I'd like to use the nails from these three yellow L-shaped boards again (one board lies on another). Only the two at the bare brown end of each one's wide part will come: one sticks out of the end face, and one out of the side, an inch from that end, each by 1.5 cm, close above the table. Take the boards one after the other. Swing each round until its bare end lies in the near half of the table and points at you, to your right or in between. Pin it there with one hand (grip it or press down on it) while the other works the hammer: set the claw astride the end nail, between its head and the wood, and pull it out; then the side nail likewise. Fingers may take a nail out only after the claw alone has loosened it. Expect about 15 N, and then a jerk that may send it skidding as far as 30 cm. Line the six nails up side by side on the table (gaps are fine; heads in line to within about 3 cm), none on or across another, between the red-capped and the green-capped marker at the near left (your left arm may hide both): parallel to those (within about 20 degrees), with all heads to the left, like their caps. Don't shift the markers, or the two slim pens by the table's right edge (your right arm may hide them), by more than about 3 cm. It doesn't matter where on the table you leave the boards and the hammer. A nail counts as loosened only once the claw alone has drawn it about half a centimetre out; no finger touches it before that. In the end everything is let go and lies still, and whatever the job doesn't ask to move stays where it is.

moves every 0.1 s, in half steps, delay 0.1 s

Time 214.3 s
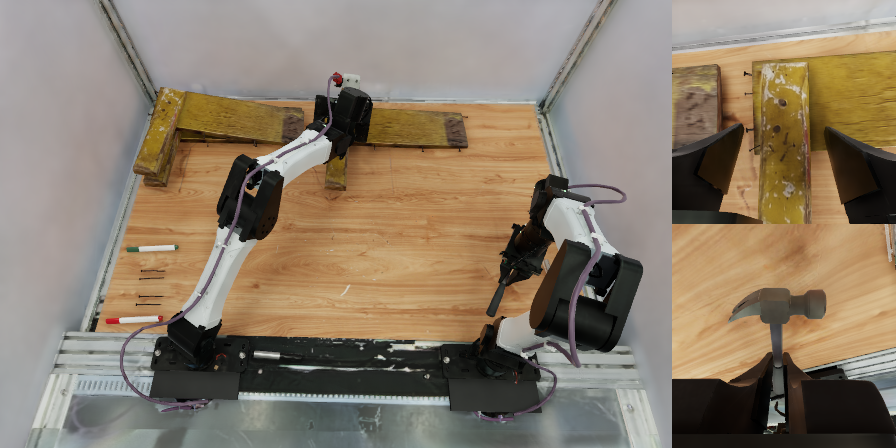C562 R593722335500600498585499447010 L499716442502552586599509492086

L499552508
L498544505
L497536503
L498528505
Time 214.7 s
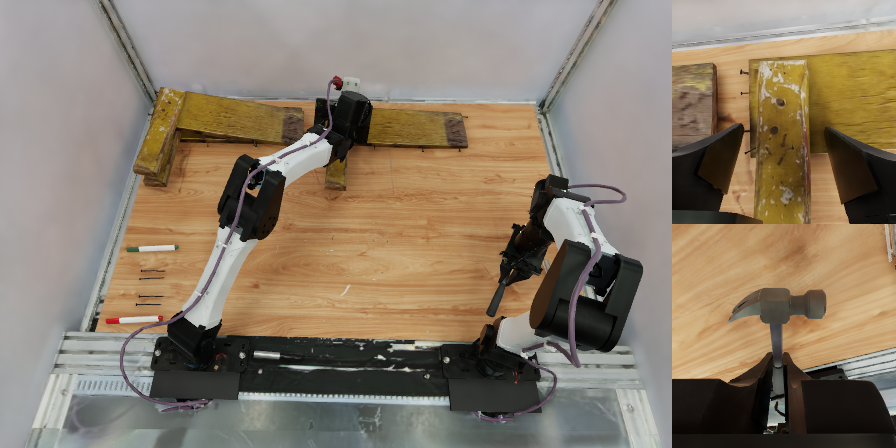C562 R593722335500600498585499447010 L499718443502551586599509492086

L498528504499496502460
L498528505499496502460
L498528505499496502460
L498528504498496499460
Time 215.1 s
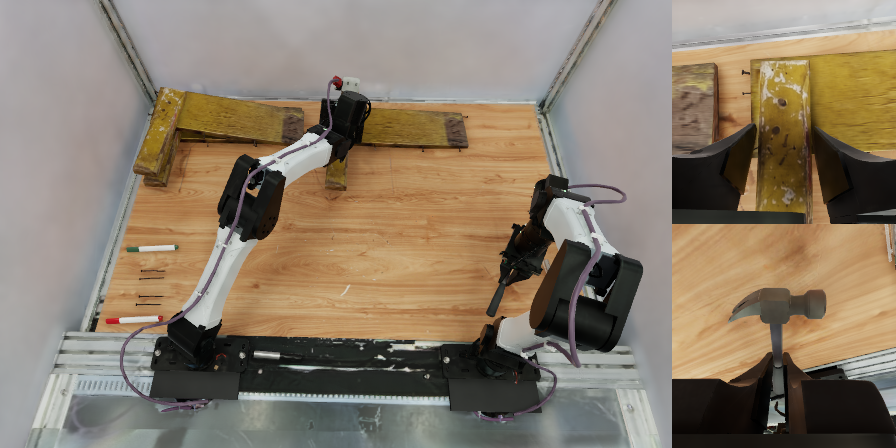C562 R593722335500600498585499447010 L499718443502551586599509493058

L500528504500496500460
L500528504500496500460
L500528504
L498528504
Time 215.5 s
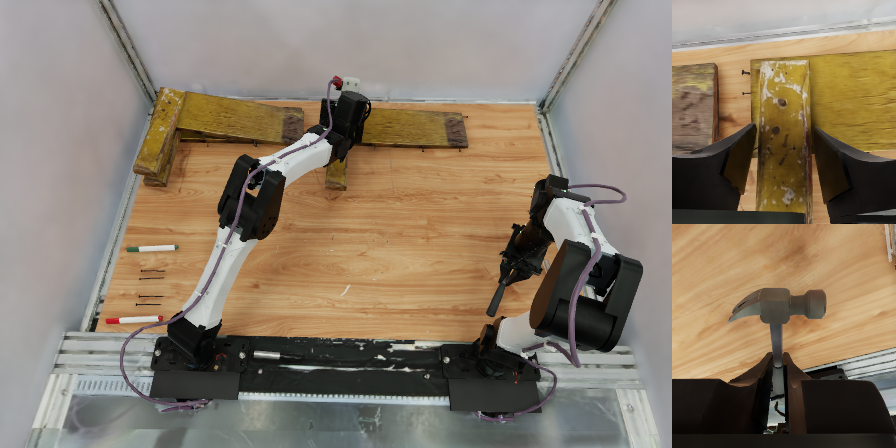C562 R593722335500600498585499447010 L499718443502551586599509493058

L499526502
L498526499
L495526496493498501490
L496526494493500501490
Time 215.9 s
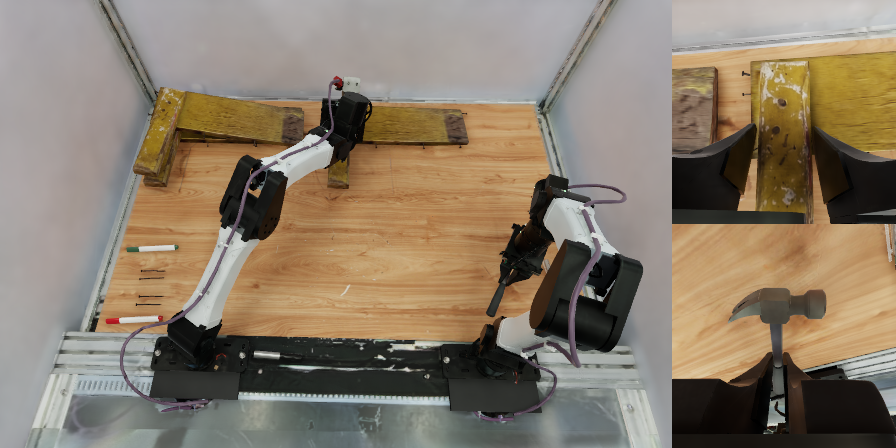C562 R593722335500600498585499447010 L499718444501548588599509495058

L494526493490500502490
L495528491490500502490
L495526491490500502490
L493526490490500502490
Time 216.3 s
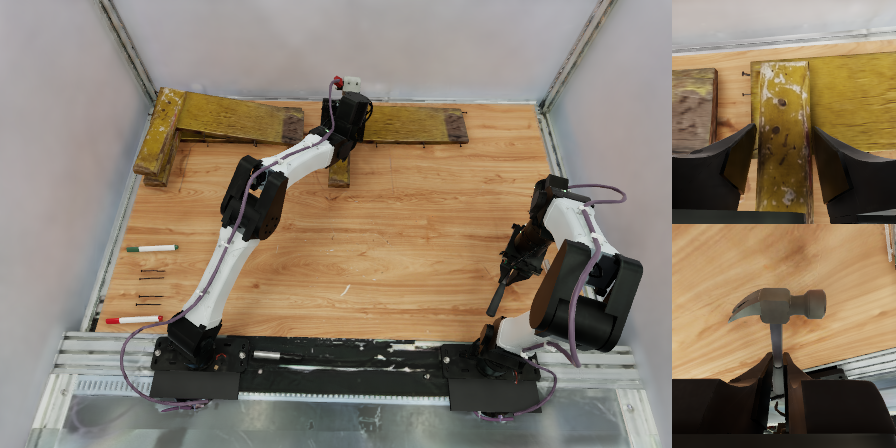C562 R593722335500600498585499447010 L499718444500548588600509495058

L493518490490500502490
L493512490490500502490
L494512489490500502515
L494512489490502502515
L493512490492502503514
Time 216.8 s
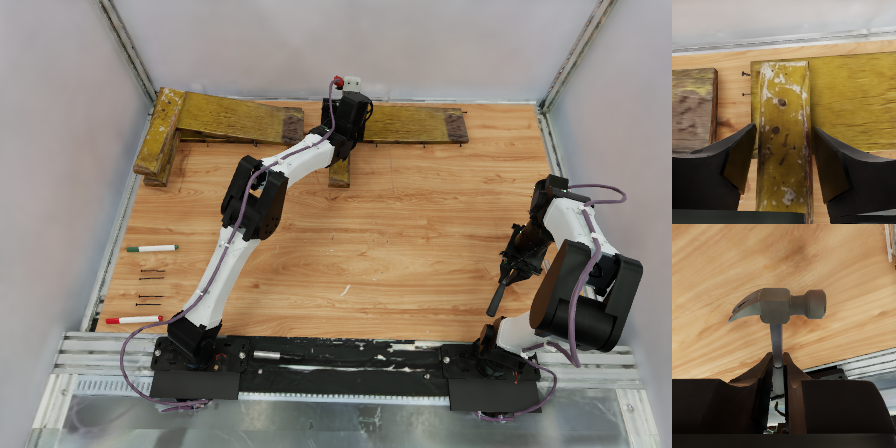C562 R593722335500600498585499447010 L499720444500550587600509495070

L496500494
L498492495
L495490496
L495492496
L498492495
L499492493
L498492495497502501460
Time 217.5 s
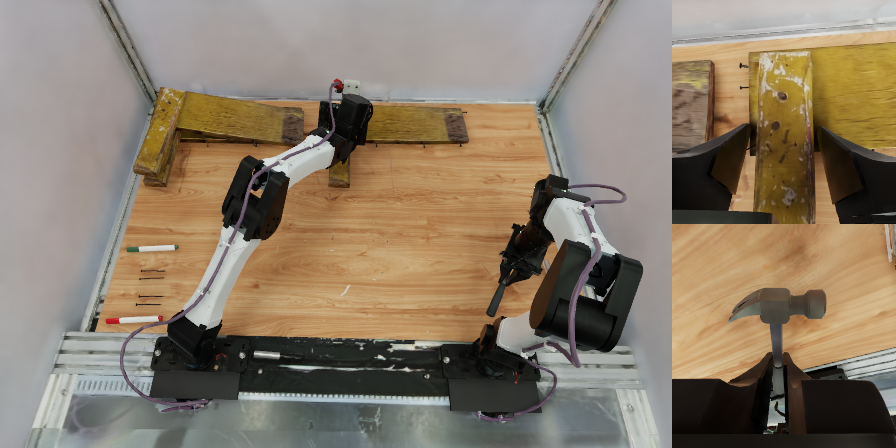C562 R593722335500600498585499447010 L499721444499550586600509495071

L498492495497502501460
L495492496497500501460
L496492494498500504460
L493492495498500504460
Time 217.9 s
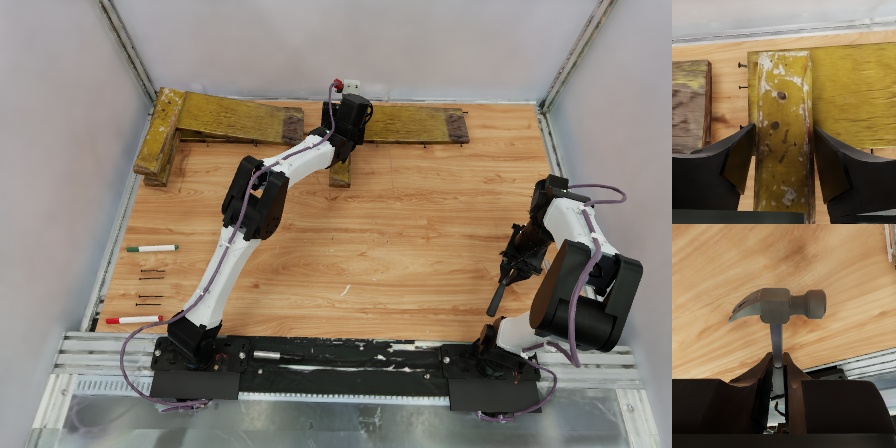C562 R593722335500600498585499447010 L500721444501551586600508495058

L493492495498500504460
L493492495
L497492497
L497492497
